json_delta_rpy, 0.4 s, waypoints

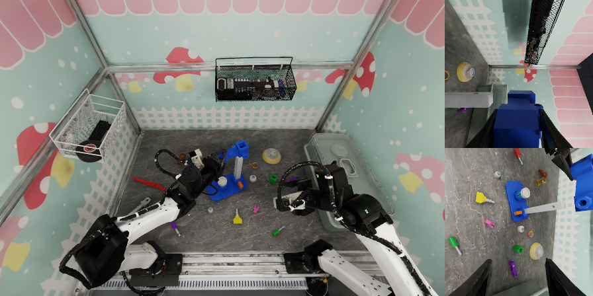R 177 -173 267, 48 54 -70, 77 12 62, 61. L 331 36 280, 79 -61 3, -2 3 100, 43. Camera -115 47 883, 63 -1 -78, -1 -100 0

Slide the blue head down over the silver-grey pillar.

{"right": {"position": {"x": -0.1, "y": 0.0, "z": -0.1}}, "left": {"position": {"x": 3.2, "y": 2.1, "z": -22.5}, "rotation": {"roll": 1.2, "pitch": 1.4, "yaw": 1.0}, "grip": 0.31}}
